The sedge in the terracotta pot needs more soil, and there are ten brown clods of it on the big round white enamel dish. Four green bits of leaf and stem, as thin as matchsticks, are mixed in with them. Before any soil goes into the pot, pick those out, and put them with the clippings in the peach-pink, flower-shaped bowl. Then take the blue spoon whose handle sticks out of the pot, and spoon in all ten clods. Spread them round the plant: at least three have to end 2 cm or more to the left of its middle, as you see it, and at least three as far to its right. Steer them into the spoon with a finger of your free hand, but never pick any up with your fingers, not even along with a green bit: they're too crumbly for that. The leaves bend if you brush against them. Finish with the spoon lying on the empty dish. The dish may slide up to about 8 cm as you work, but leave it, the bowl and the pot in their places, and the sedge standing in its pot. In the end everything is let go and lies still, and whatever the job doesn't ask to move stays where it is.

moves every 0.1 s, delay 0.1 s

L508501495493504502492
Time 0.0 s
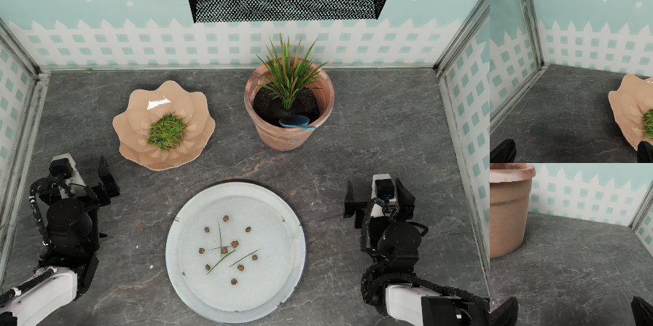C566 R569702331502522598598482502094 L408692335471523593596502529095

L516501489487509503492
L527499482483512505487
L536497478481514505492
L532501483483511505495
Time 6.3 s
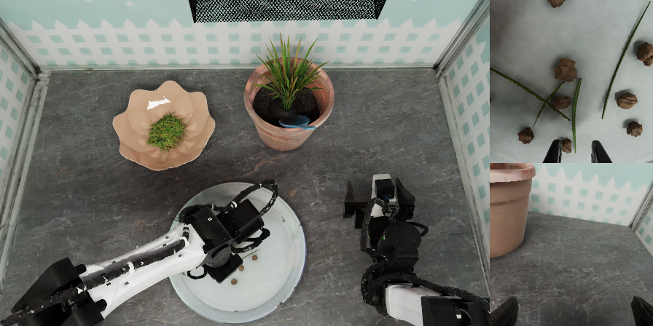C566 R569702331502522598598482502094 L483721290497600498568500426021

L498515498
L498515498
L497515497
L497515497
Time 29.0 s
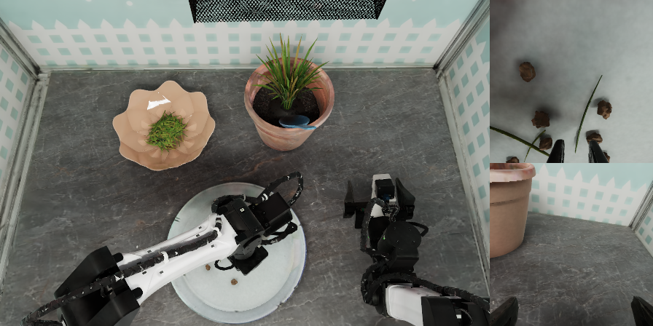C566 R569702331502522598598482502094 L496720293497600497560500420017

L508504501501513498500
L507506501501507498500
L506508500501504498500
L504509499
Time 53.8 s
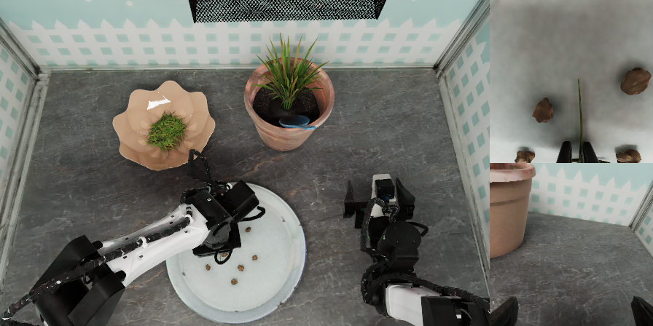C566 R569702331502522598598482502094 L482726299500600497598501520006

L502464502
L502459502
L501465501
L500472500
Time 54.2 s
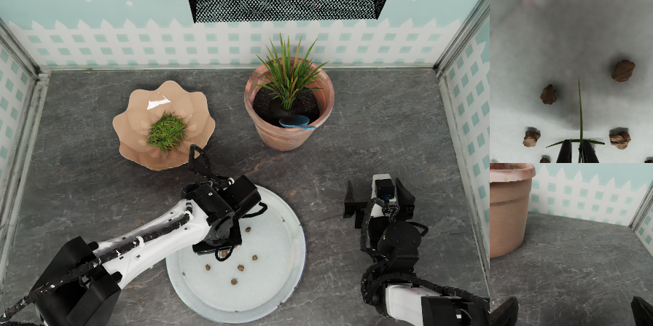C566 R569702331502522598598482502094 L482720300498600496598503520006

L501478500502501498496
L502480502502501497496
L503481503503501497496
L504481503503501497496
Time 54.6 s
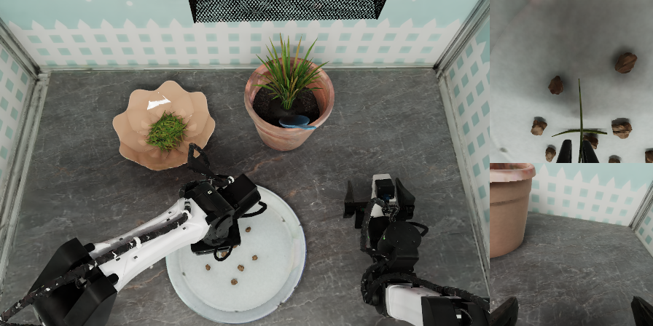C566 R569702331502522598598482502094 L481718299497600495598503520006

L504483504503501497496
L503488503503501498496
L501495501
hold
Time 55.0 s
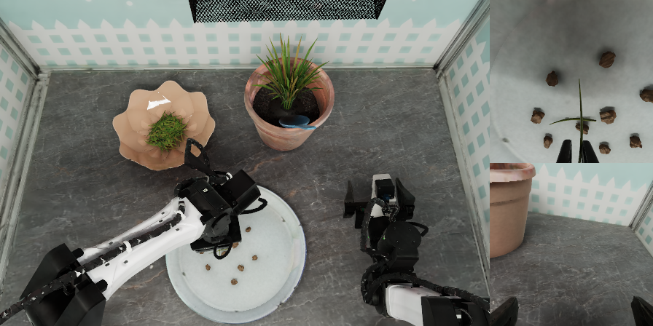C566 R569702331502522598598482502094 L482714300500600498598500520006

L499502500
L500502500
L500502500
L500502500
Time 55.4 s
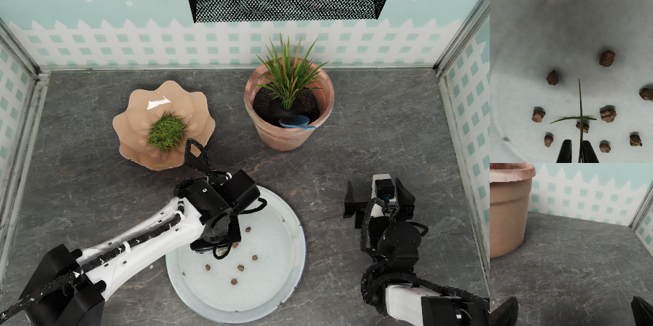C566 R569702331502522598598482502094 L482714300500600498598500519006

L499502501
L499502501
L499502501
L499502500
hold
hold
hold
L499502500
L499502499
L499502499
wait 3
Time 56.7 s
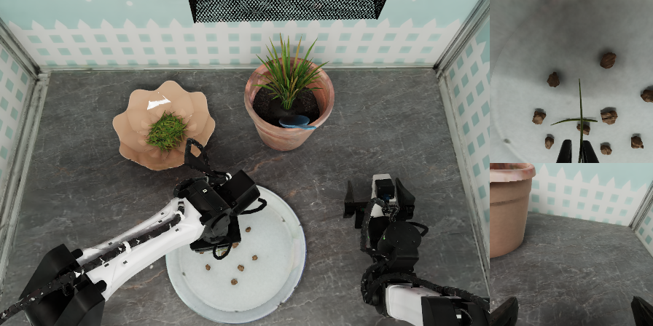C566 R569702331502522598598482502094 L482714300500600498598500519006

L496494509503505500496
L491487518507510501496
L486480529509512501496
L483474539510513501496
L484469544511513500496
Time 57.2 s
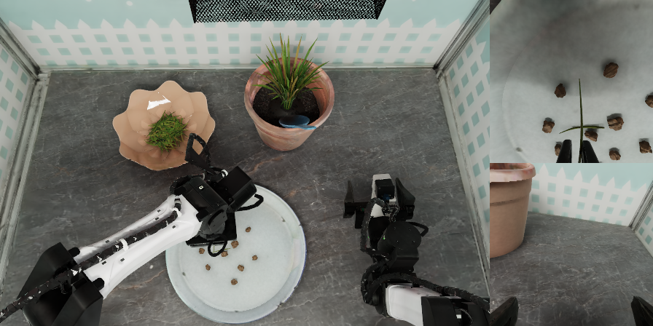C566 R569702331502522598598482502094 L478713305498600502599502510006

L484468545512514500496
L483471542511514500496
L482472541510514501496
L483472544511514500496
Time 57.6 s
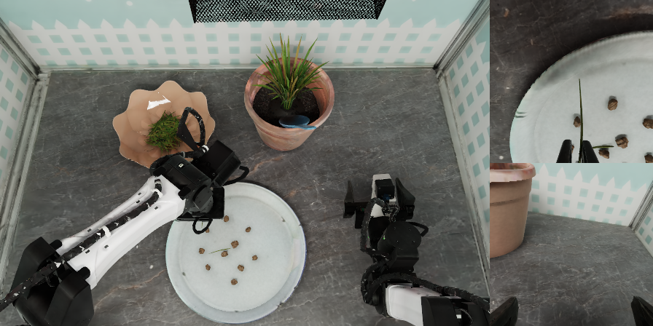C566 R569702331502522598598482502094 L473707318498599511600502499006

L483474545511514500496
L483478545511514501496
L484481547511515501496
L485484549511515501496
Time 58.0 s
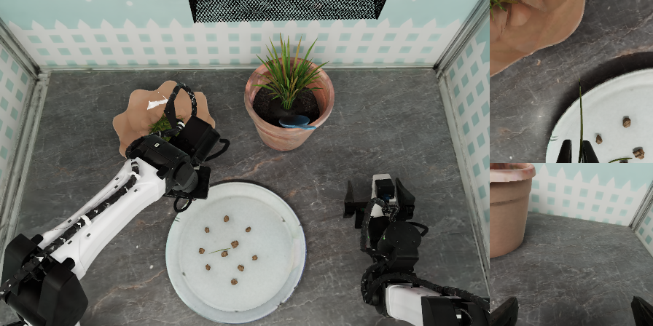C566 R569702331502522598598482502094 L466700330499598520599503488006

L486488550511515501496
L486493551510514501496
L486495552510515501496
L487495553511514500496
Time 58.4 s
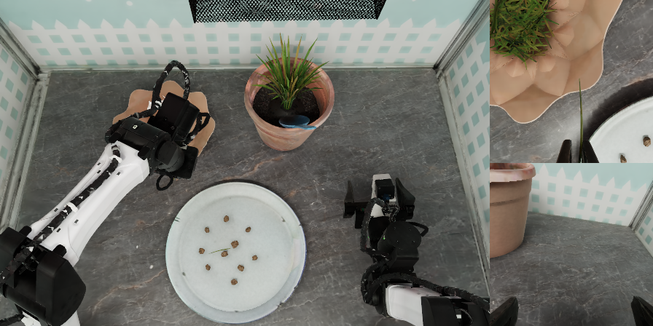C566 R569702331502522598598482502094 L459698342500596527597507476006

L487497553511515500496
L489498553512515499496
L491499553512515498496
L491503553512516498496
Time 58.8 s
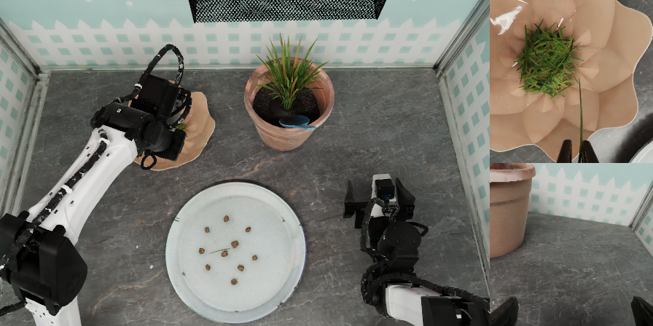C566 R569702331502522598598482502094 L452699355501594534593511466006

L492506554513517498496
L494507549513516498496
L497512545512513497496
L499516543511511497496
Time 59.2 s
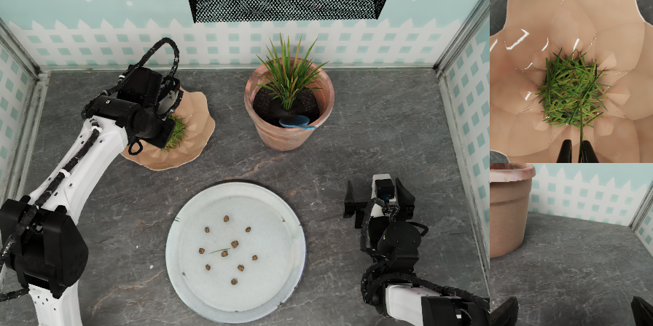C566 R569702331502522598598482502094 L446704366504592539588515456006

L502518536509508496496
L503519530508506496496
L505512524507504496496
L506507519507503496496
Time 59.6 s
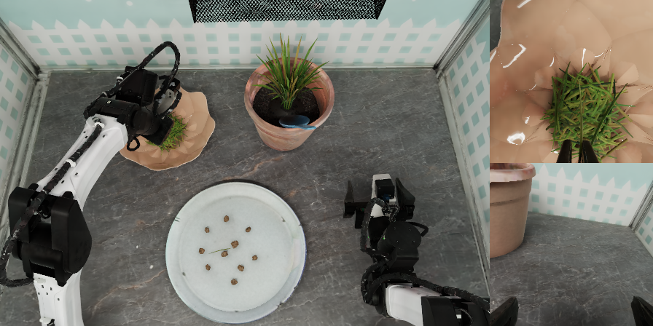C566 R569702331502522598598482502094 L445710372506591542586517452006

L506506514505502496514
L505506512504501496510
L505504511503501496507
L505504510503501496500
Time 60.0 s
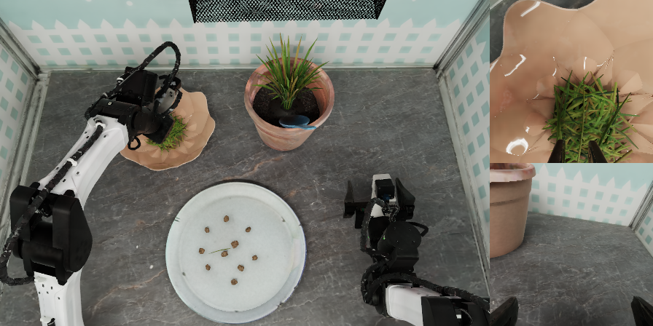C566 R569702331502522598598482502094 L446711373507590544586517452015

L505505509503501497500
L504504509503501497500
L507486499502501497500
L510466487
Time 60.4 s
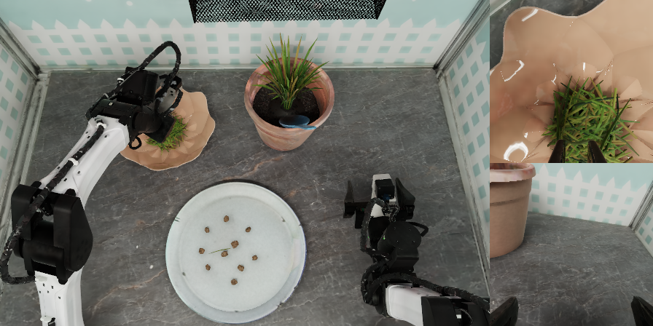C566 R569702331502522598598482502094 L447711374509589545586517451015

L513460474499503500500
L516455463498505501500
L520453459499507501500
L522461454498509502500
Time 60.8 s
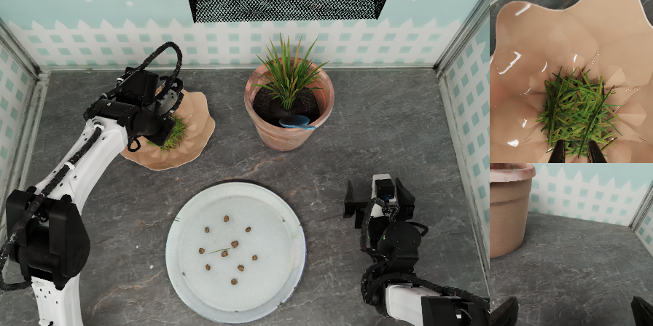C566 R569702331502522598598482502094 L450704365510590542583515447015

L520471452496510504500
L518479452495511505500
L517483451494511505500
L517484451495511505500
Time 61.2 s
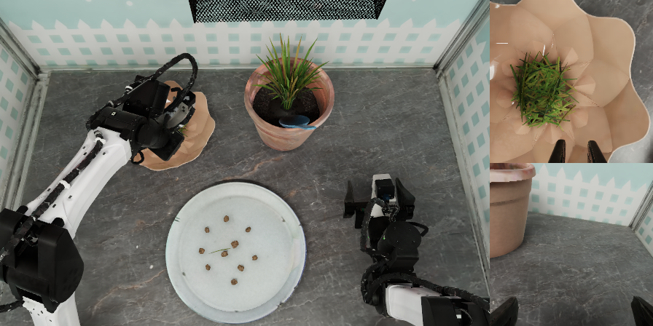C566 R569702331502522598598482502094 L457702352511593534577514437015

L516484451495511505500
L516485452496511505500
L516487452496511505500
L514490452496511505500
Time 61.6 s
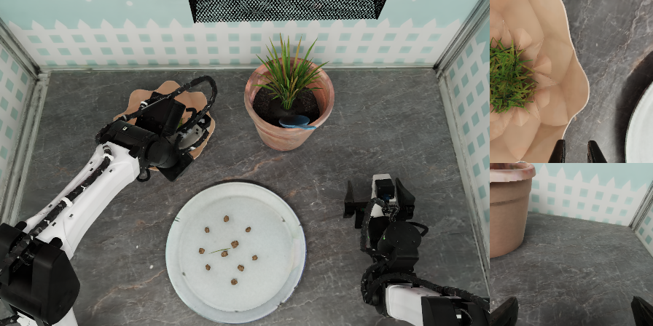C566 R569702331502522598598482502094 L463702340511595528569512429015

L513492452496511505500
L512494453496510506500
L512494454496510506500
L512496455496510506500
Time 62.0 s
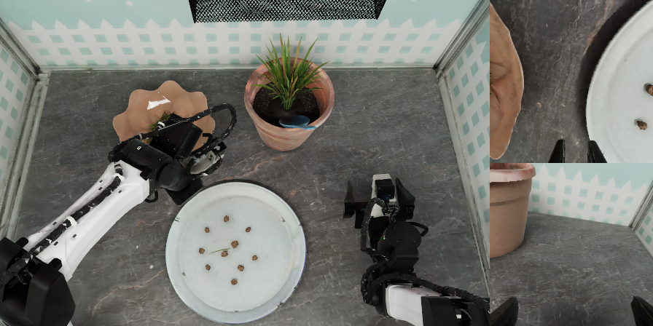C566 R569702331502522598598482502094 L469704327510597520560510421015

L511499454495510506500
L510500455495510506500
L509502456495510506504
L509504456496510506500
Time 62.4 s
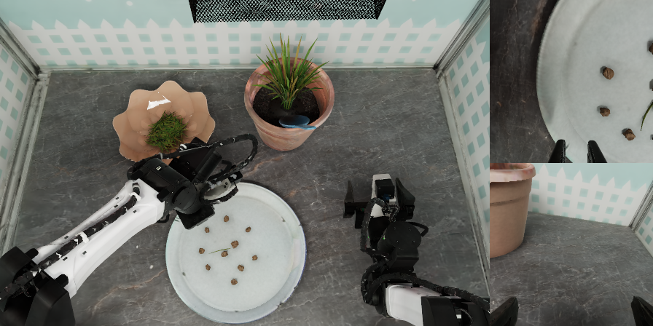C566 R569702331502522598598482502094 L475708313507599512549507413017

L509505457496509505500
L508509459495510505500
L508511465495510505500
L506511471496509504500
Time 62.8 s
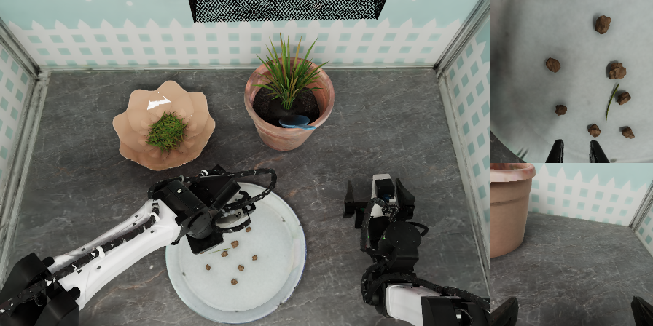C566 R569702331502522598598482502094 L478713302503600506539504408018

L504514478495510505500
L501518483494511506500
L500517487493510506500
L499514489495508505500
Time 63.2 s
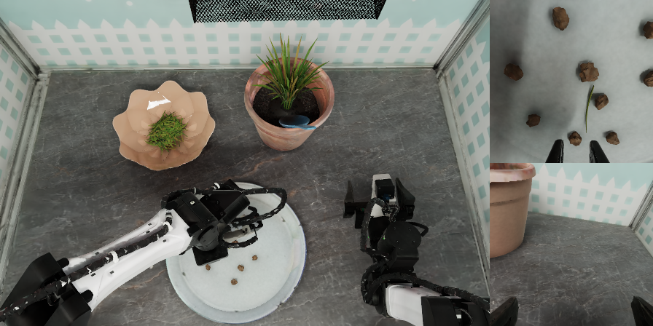C566 R569702331502522598598482502094 L480719298499600502531502405018

L499509491497505503500
L500507492498504501500
L498509492498503502500
L497510491497502502500
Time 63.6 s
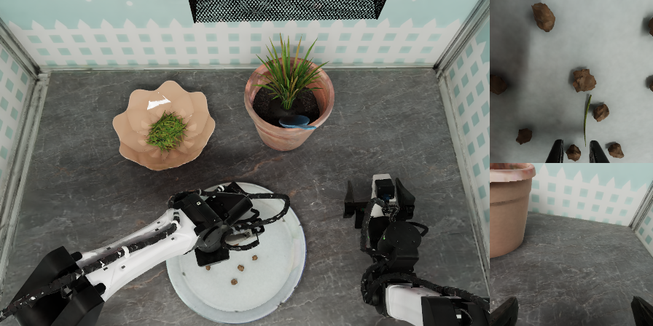C566 R569702331502522598598482502094 L480722298499600501528501404018

L497509492497502502500
L497508492498501502500
L497508492498501502500
L497506492498501503500
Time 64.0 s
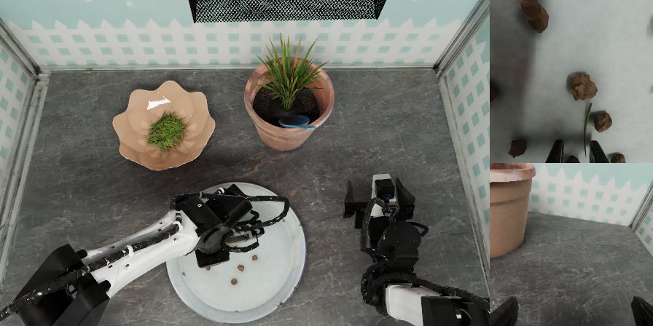C566 R569702331502522598598482502094 L480724298499600501528501404018

L497504492497501503500
L497502492497501503500
L497501492498501503500
L497501492498501503500
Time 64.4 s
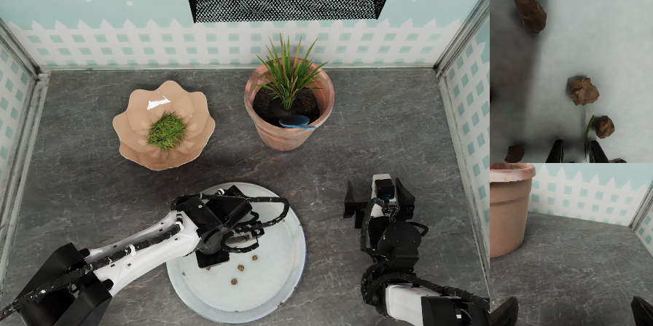C566 R569702331502522598598482502094 L480725298499600501528501404018

L497501492498501503500
L497501493498501503500
L497501494498501502500
L497501496
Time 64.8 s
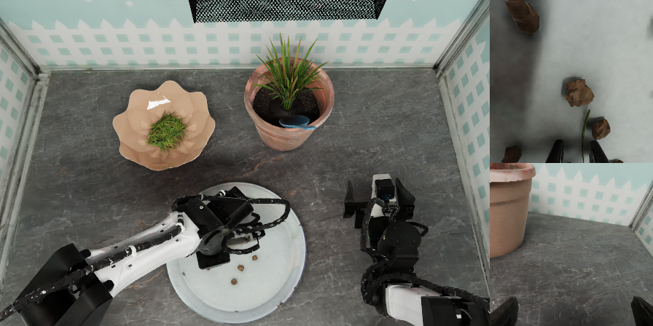C566 R569702331502522598598482502094 L481726296498600500526501404018

L497499498
L498499499
hold
hold
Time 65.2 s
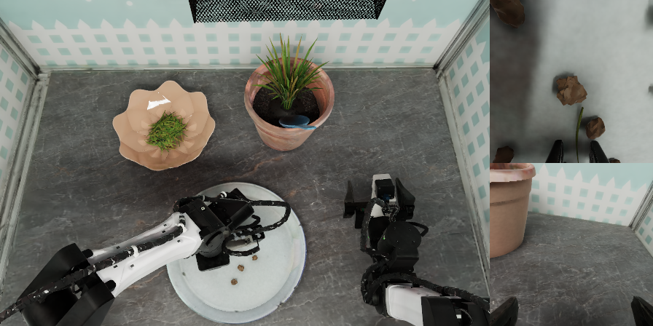C566 R569702331502522598598482502094 L480726296497600499526500403018

hold
L500502501
L500506501
L500505501
L501504502
L500504501500500500482
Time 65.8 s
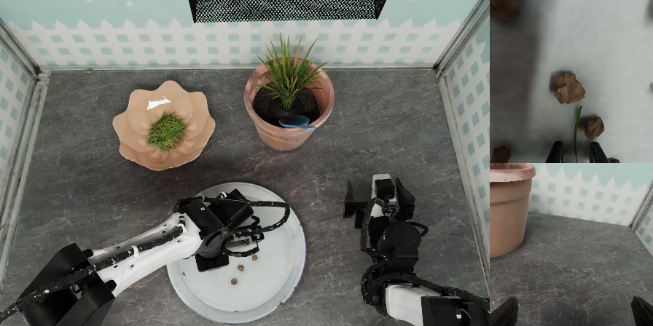C566 R569702331502522598598482502094 L480726296497600499526500403018

L500504501500500500482
L500504501500500500494
L500504501
L500504500
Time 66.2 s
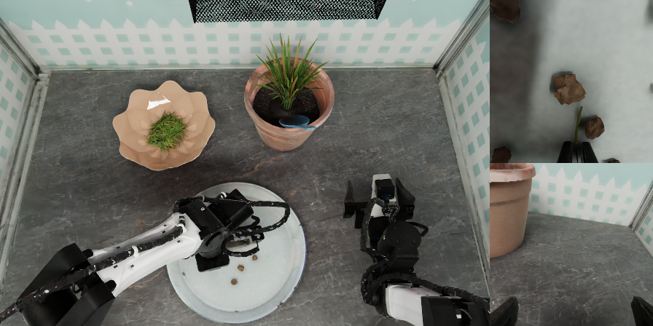C566 R569702331502522598598482502094 L480726296497600499526500403005

L500504500
L500499501
L499493501
L500483501
L501473501
L502464502
L504457504502500498497
L504463504503500497497
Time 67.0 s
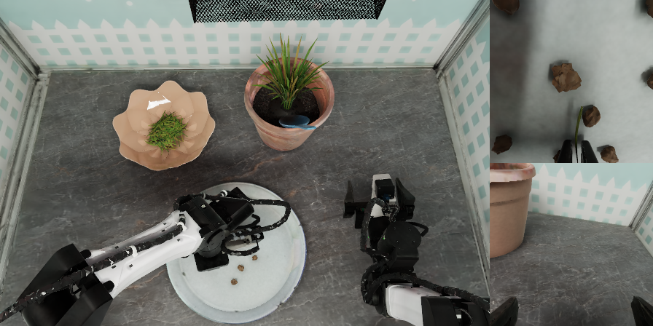C566 R569702331502522598598482502094 L479721295495600497526499404005

L503471503503500497497
L501480502502500498497
L502483503502500498497
L504484505503500497497
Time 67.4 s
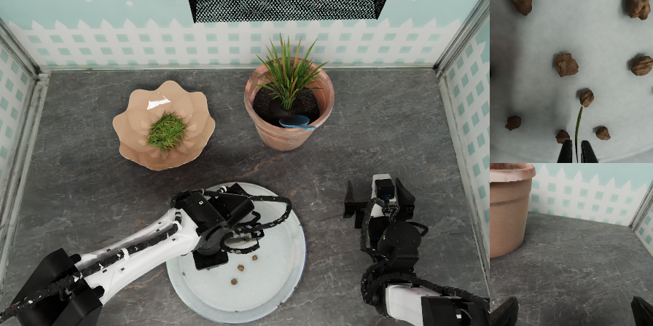C566 R569702331502522598598482502094 L479719295494600496526498404005

L505484506503500496497
L505485505503500496497
L503489503502500497497
L502494501
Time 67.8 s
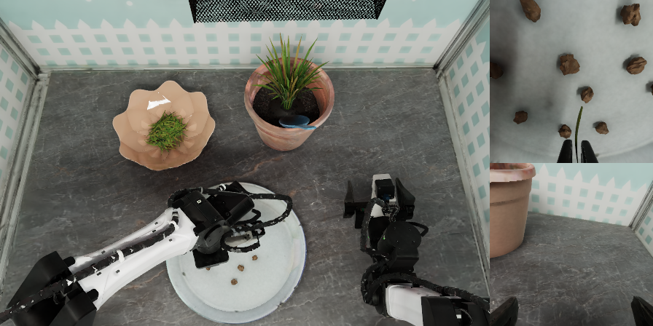C566 R569702331502522598598482502094 L480714296498600499526500404005

hold
hold
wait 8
L497495510504497499497
L492488520507494497497
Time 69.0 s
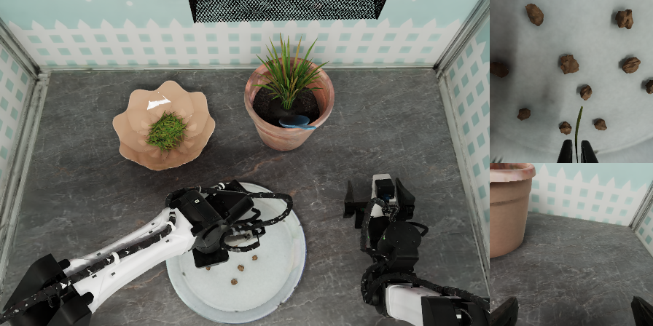C566 R569702331502522598598482502094 L480714296498600499526500403005

L488481531509492496497
L483475540510491496497
L483473543511491496497
L482475543511493497497
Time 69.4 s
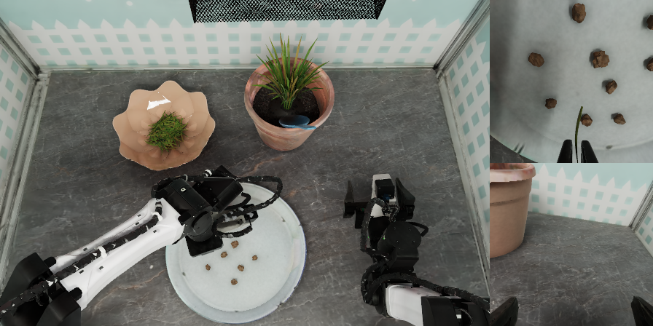C566 R569702331502522598598482502094 L476709305502600505535504406005

L480478541510494498497
L480479542510494498497
L480481543510494498497
L479484544510494498497
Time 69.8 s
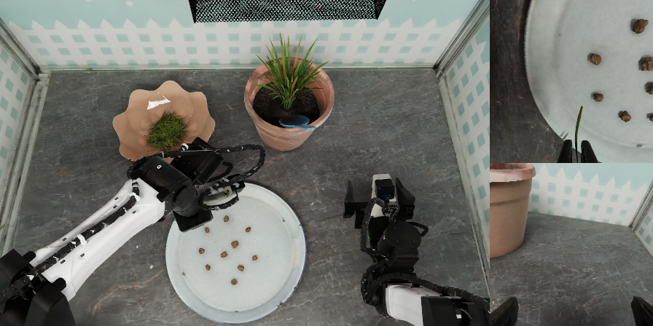C566 R569702331502522598598482502094 L471703318506599513542510410005

L480487544509494498497
L480490546509493498497
L482494547509493498497
L482499547508494499497
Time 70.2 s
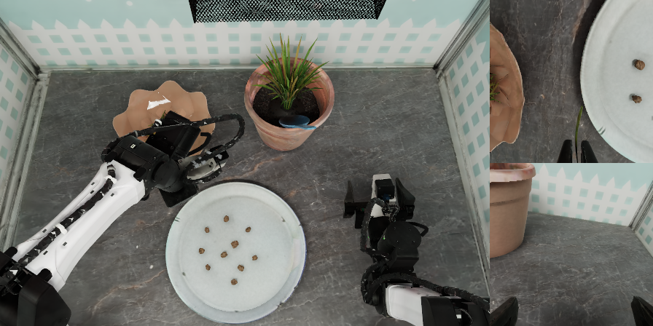C566 R569702331502522598598482502094 L463696332509597523550516415005

L482501548508494499497
L482501549509494498497
L482501550509493497497
L482503550510493497497
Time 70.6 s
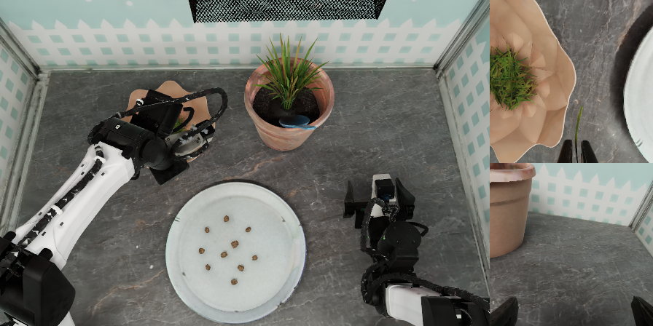C566 R569702331502522598598482502094 L458696343509595529556519419005

L483505552510493497497
L484507551510493497497
L485511551510493496497
L485515551511493496497
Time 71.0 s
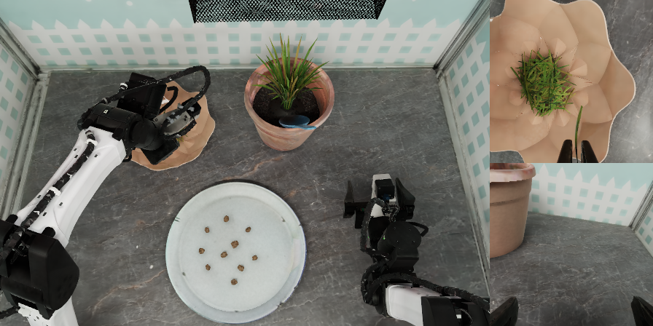C566 R569702331502522598598482502094 L451698358508592537563524426005

L487515545510494496497
R497494499497504506495 L489520542509495496497
R494489498493508513495 L491524540509496496497
R490479498491511518492 L494526533507497497497
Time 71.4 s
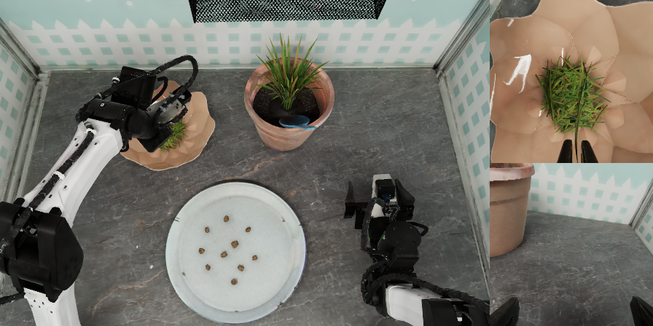C566 R568700330503523597599486501090 L447703366508591541567526430005

R489477498488514521494 L496527527506498498497
R491486494482515522491 L499521519505499498497
R492495491478516523494 L500516514505499498497
R493497489477517522492 L499513509503499499514
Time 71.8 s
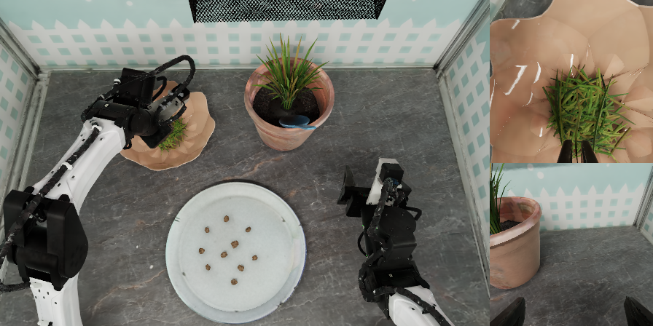C566 R562685332505527596599507493079 L447708371509589545568527432005

R492496488477517522495 L498513507502499499511
R492493487478518522492 L498494498499496499508
R492489486480518521494 L498476489496494498500
R493490486482517519491 L499471476494492498500
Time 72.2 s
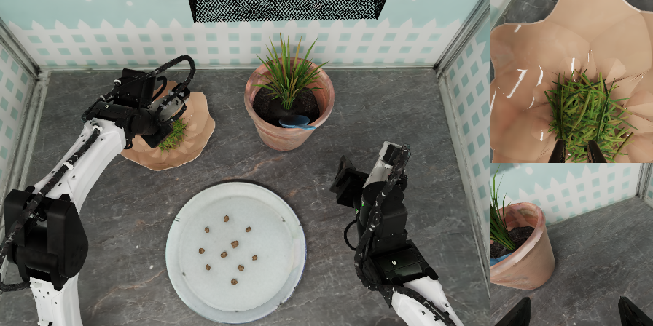C566 R556677332508543590594528478069 L446709370509590543569526432015

R494495486482516517494 L500466467495491498500
R497500487483514514500 L499469463496491498500
R496498488484513513494 L501476458496491499500
R495494489485512513494 L502487454495491499500
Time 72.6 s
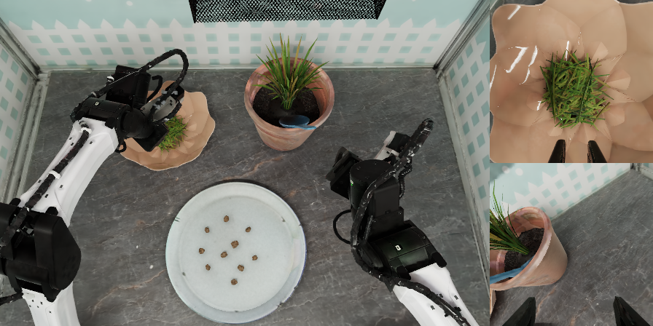C566 R552672331509555583584541464061 L446699360509592539574520435015

R494492490487512513500 L501496455494491500500
R492490490487511513495 L499499455495490500500
R490491490487511513495 L499498457496490500500
R490492491487510513500 L499498459497490500500
